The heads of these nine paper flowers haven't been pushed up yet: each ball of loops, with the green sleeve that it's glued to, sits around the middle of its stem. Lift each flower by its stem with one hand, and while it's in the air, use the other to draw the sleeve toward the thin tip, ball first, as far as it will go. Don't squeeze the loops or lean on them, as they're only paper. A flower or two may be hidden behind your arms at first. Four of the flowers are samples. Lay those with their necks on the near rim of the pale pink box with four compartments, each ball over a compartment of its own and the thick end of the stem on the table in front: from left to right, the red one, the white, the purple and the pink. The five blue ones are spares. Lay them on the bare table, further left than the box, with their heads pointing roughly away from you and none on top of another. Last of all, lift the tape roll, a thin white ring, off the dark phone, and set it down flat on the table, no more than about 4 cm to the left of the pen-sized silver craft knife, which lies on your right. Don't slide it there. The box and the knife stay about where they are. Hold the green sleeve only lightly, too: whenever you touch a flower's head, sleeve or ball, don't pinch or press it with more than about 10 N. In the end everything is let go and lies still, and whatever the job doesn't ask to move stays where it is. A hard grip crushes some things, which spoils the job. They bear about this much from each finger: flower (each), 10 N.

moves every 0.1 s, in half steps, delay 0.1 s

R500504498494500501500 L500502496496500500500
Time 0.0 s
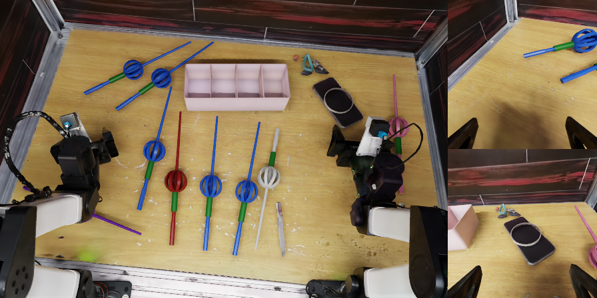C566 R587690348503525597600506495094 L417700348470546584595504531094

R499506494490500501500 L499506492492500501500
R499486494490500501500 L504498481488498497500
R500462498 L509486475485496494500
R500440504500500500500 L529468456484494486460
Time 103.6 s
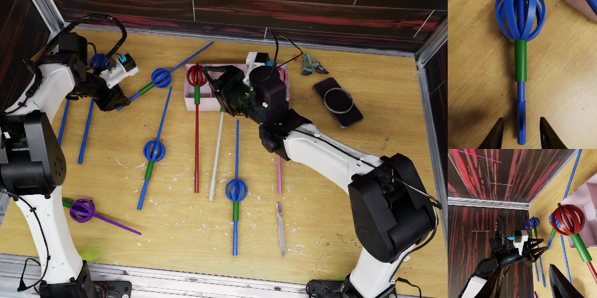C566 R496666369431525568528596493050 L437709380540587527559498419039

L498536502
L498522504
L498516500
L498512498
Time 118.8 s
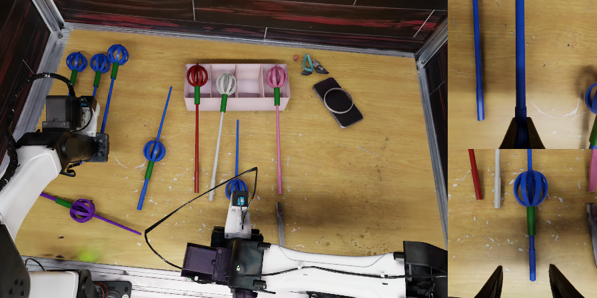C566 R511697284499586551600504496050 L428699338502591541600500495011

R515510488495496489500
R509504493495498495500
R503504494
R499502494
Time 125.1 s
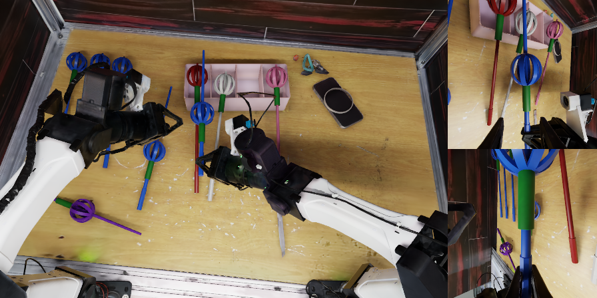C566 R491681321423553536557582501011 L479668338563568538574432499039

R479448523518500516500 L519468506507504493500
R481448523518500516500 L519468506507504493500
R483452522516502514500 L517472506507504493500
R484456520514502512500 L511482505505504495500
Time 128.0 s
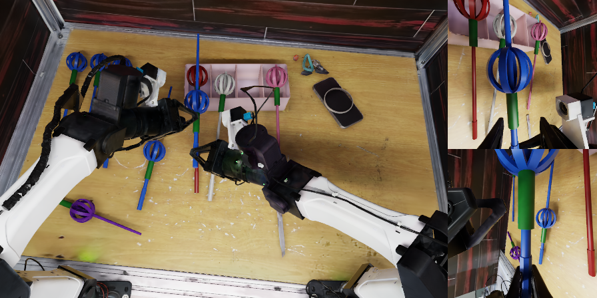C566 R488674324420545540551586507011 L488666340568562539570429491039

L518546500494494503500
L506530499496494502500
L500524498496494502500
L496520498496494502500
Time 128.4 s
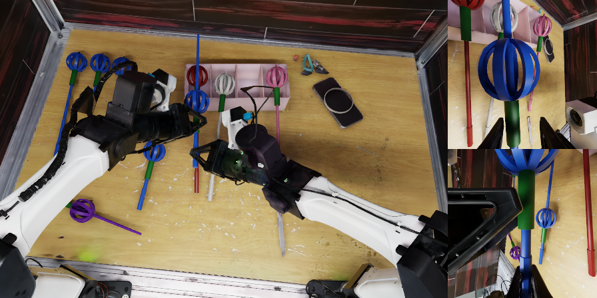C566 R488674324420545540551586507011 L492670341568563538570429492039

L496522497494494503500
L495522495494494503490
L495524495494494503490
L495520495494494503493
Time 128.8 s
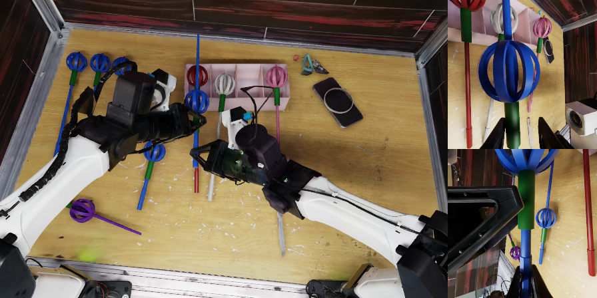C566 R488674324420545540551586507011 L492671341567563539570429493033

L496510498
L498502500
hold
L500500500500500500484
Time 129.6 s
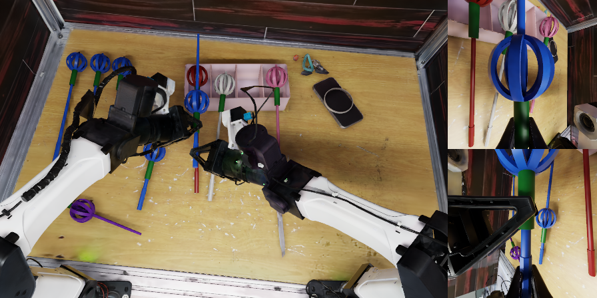C566 R488674324420545540551586507011 L491673341566564539571430496015

hold
R500500498 L500500502
R502500496 L500500504
R500500486 L502500514
R503502477502502500500 L501498524
R504502465 L502494536
R502498453 L500490546
R500496448 L495484555
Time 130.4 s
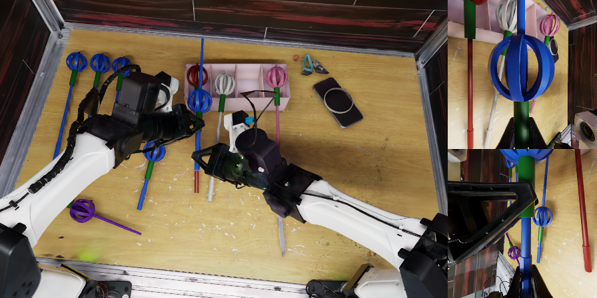C566 R489676321421546541553585505011 L492674343566565537571430495015

R497496446 L493484557
R497496446 L493486555
R498498448 L494486553
R498498452 L494486549
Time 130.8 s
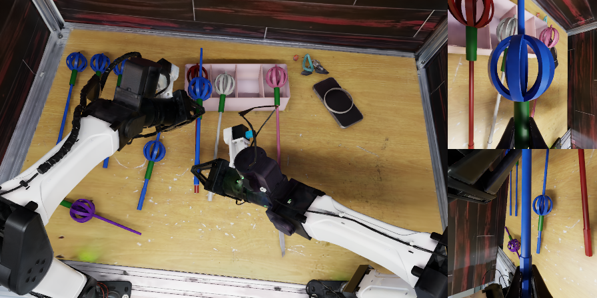C566 R489676313421546541553585506011 L492674351566565538571430495015

R498498454 L496486547
R499498462 L495488539
R498498468502498504500 L494488533
R499496478 L495488523
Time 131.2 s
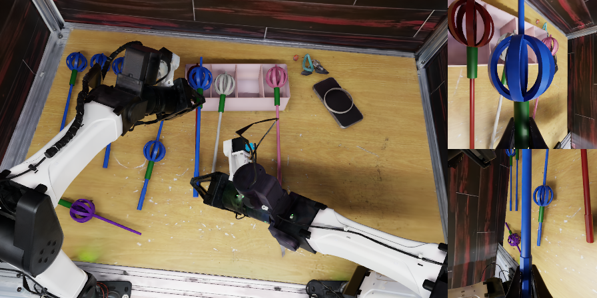C566 R489676307421546541553585506011 L492673357566565538571430495015

R498496482 L494488517
R498496484 L496488515
R498498484 L494490517
R498498484 L494490515
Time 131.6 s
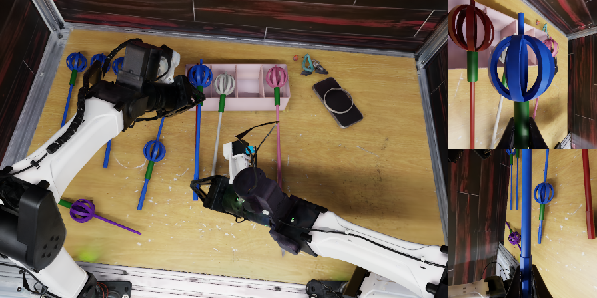C566 R489676306421546541552585505011 L492673358566565538572430495015

R498498486 L494490513
R498498486 L494490513
R499498488 L495488513
R499498488 L495490513
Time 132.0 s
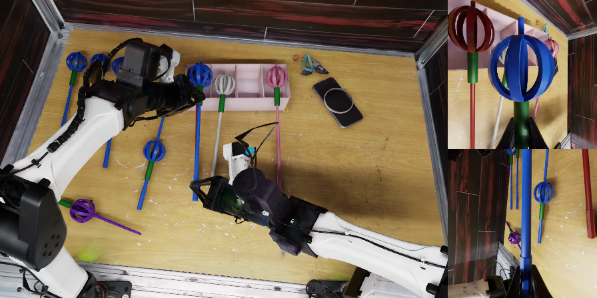C566 R489676305421545541552585506011 L492673359566565538571430495015

R499498490 L495490509
R499500494 L497494504
R500502496 L498496502
L498498504
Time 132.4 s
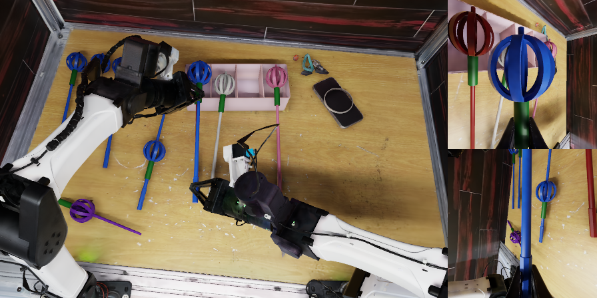C566 R489676305420544541551586507011 L492672360566565538571430495015

L498500504
L498500504
L498500504
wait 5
R502500498500498498540
R502500498500498498540
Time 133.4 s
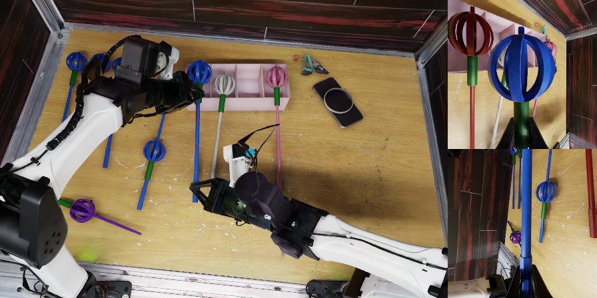C566 R489676304420544541551586508028 L492672360566565538571430495015

R512502499498498496522
R520508500495500495500 L503500496
R538500499493500495500 L505500493
R552492500493502495500 L505500493
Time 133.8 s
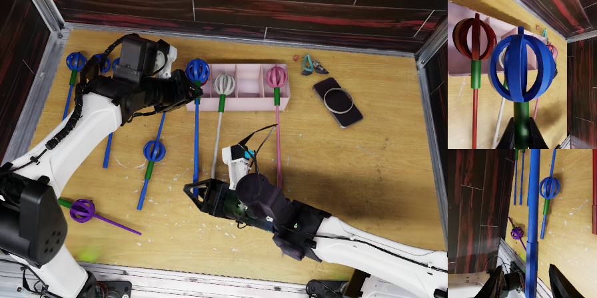C566 R489675302419544538551586510050 L491672361566565539571430495015

R561482505496504497500 L493508493499502510500
R561478507496504497500 L481516492498500520500
R549486508496504497500 L452520502499502542500
R539494509496504497500 L429522511499504559500
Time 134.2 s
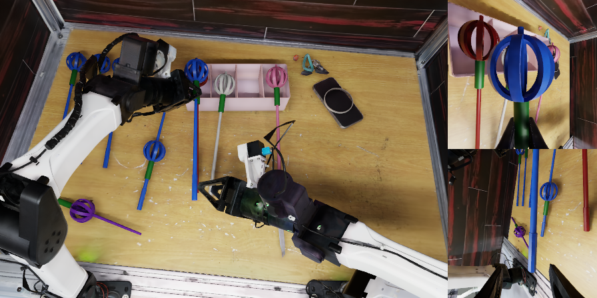C566 R497668302418542539549586511050 L490672361563567540574433495015

R525506507495504495500 L399518532501508576500
R515512506495504495500 L373518546501510591500
R509514507495504495500 L355526566499506591500
R509514507496504497500 L350536577496506587500
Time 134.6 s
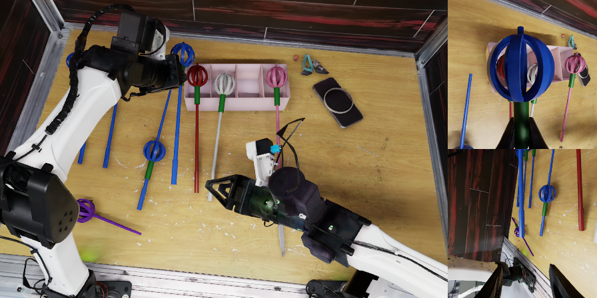C566 R500667302418542539550586511050 L479669372540580545591460490015

R507512509496504497500 L358568576493500571500
R507510509496504497500 L366594573489498558500
R507508507496504498500 L387622550485496542500
R503506506 L406628538484496530500
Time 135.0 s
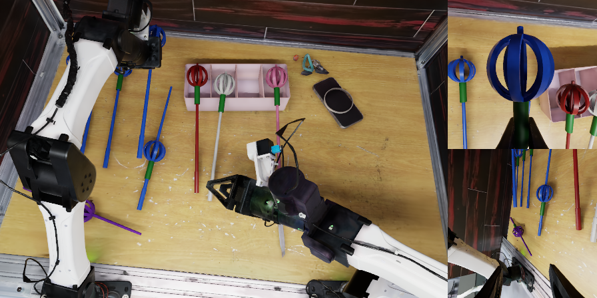C566 R501668303419544539551586509050 L457679390511588546599492493015

R500504504 L438612518486496520500
R500504502 L459598509487498512500
R500504502 L477574497489500507500
L487554492491502505500
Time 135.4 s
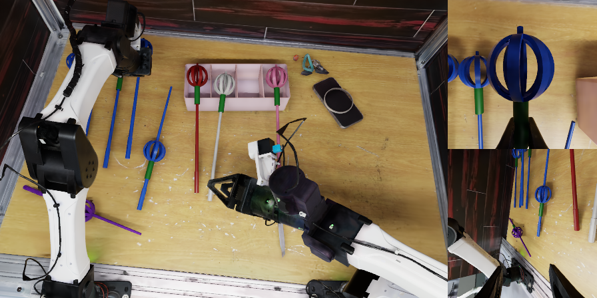C566 R501668303419544540551586509050 L449693393504591542600498495015

L488536487493502505500
L491526489495502505500
L491520489495500505500
L491516489495500505500
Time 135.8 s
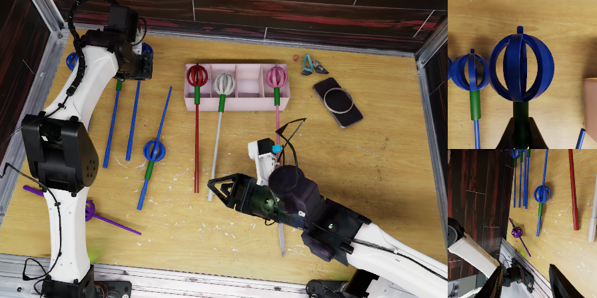C566 R501668303420544540551586508050 L449696393504591541600498495015

L490516487493500505500
L490516485493500505500
L490516487492500503500
L492514487492500503500
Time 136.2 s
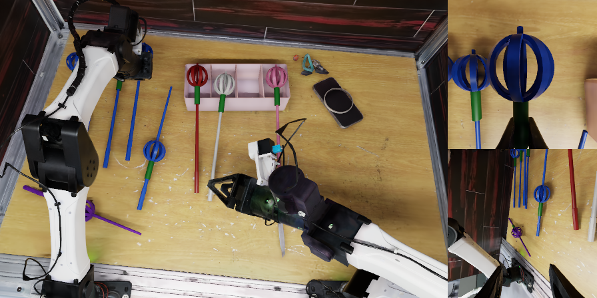C566 R501669303420544540551586508050 L449696393503591541600499495015

L495508491
L497506494
L500504496
L500504498
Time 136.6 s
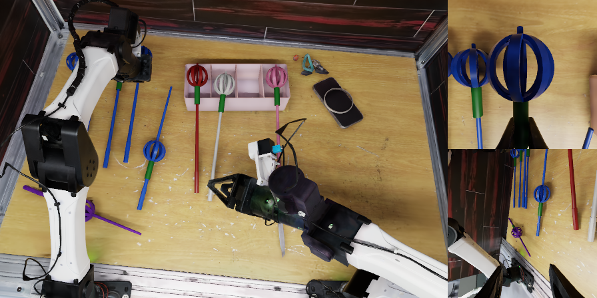C566 R501669303420544540551586508050 L448697391502592539600500495015

hold
hold
hold
hold
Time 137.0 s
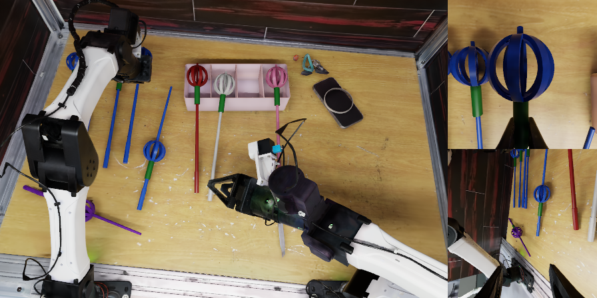C566 R501669303420544540551586508050 L448698391502592538600500495015

hold
L500496502
L500496502
L501504510506500499500
L502512518510500499500
L502538514508500499500
L501560508
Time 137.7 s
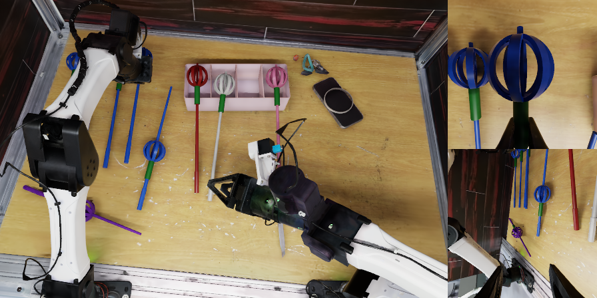C566 R501669303419544540551586508050 L448700392502592539600500495015

L500560502502500500500
L500550500502500500500
L501528506
L501514508
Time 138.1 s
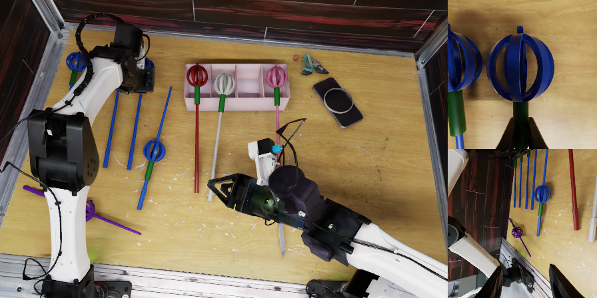C566 R501669303419544540551586508050 L448710390502593537600500495015

L501508508
L501506506
L500506502502500500516
L500506500500500500516
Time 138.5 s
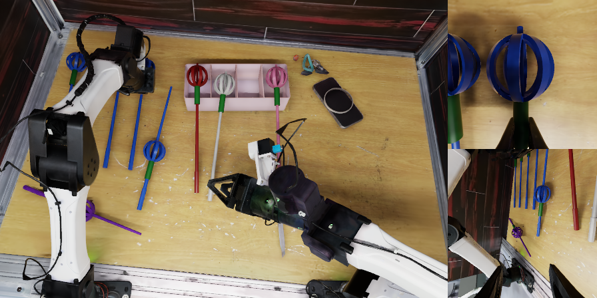C566 R501669303419544540551586508050 L448710391502592539600500495020

L500504496498500500510
L499502492496500500500
L495484489496498500500
L492464487498494500500
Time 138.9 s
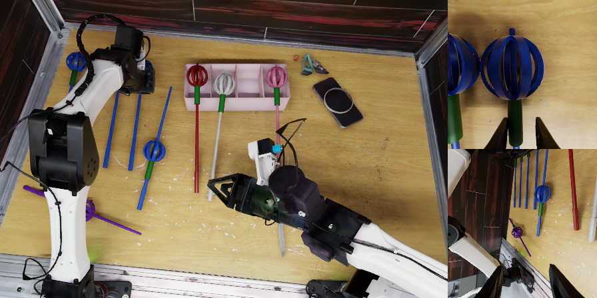C566 R501669303419544540551586508050 L448710390502592538600500495030

L479440472502484500510
L467414462508474499510
L443400426510460499505
L426394404514448500500
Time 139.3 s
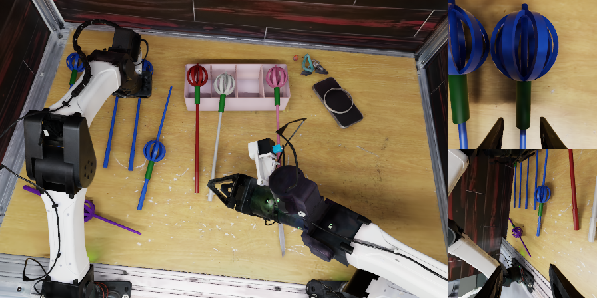C566 R501669303419544540551586508050 L444707383498594534600501503039

L408408376514438500500
L401430363514432502500
L398448353512428503500
L395456352513424505500
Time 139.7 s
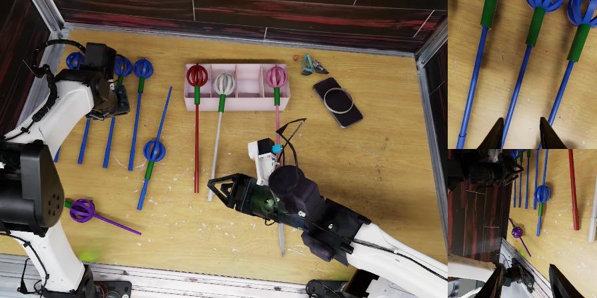C566 R501669303419544540551586508050 L431699363487594533596503528039

L395456352515422506500
L395456350517420508500
L395460350517418508500
L397464347517416510500
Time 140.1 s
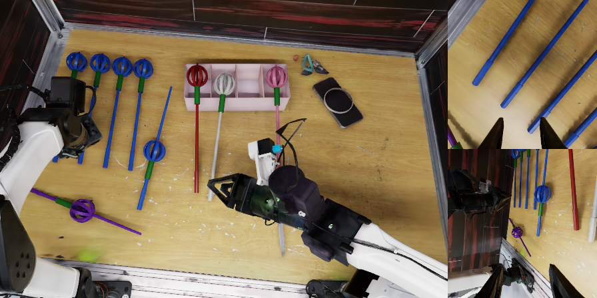C566 R501669303419544540551586508050 L414695338473592529579504561039

L409478360515422510500
L420490371513430508500
L440502403509446507500
L455510427507458507500
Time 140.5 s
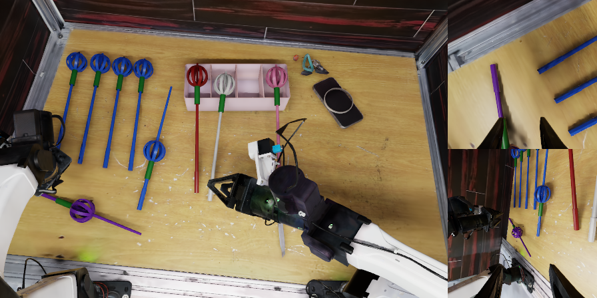C566 R501669303419544540551586508050 L399692315459589521548501588039

L476510455503474506500
L488508471502484504500
L492498487504490503500
L495494491504494503500
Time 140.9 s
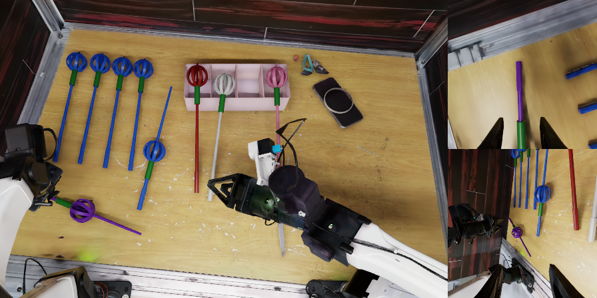C566 R501669303419544540551586508050 L396695310457589517540502592039

L495492493504494503500
L497492492504496503500
L495492493504496503500
L497492492504496503500
L497492492504496503500
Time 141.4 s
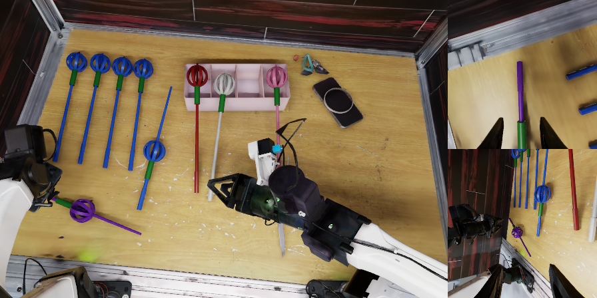C566 R501669303419544540551586508050 L396695309456588517539501592039

L498496496
hold
hold
hold
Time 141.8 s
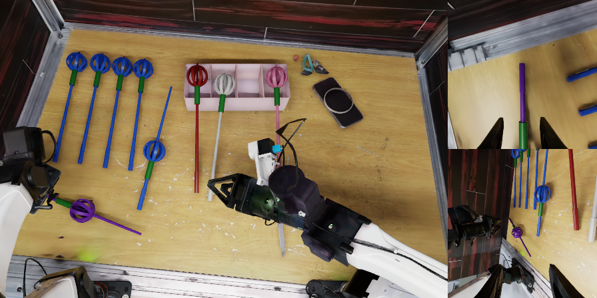C566 R501669303419544540551586508050 L396694309455587518537501593039

hold
L495502509502502502500
L490504517504504502500
L475516525504504502500
L461530531504504502500
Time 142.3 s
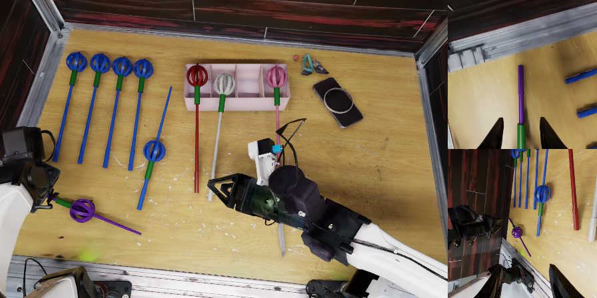C566 R501669303419544540551586508050 L394694310454586520537499593039

L453550530
L453560530502506500500
L465560528502506498500
L477558527504506498500
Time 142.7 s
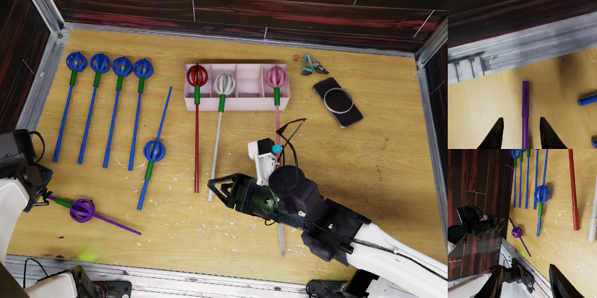C566 R501669303419544540551586508050 L387702311452586516534501594039

L491550523504508498500
L498546518504508498500
L502538514504508498500
L503534510502506496500
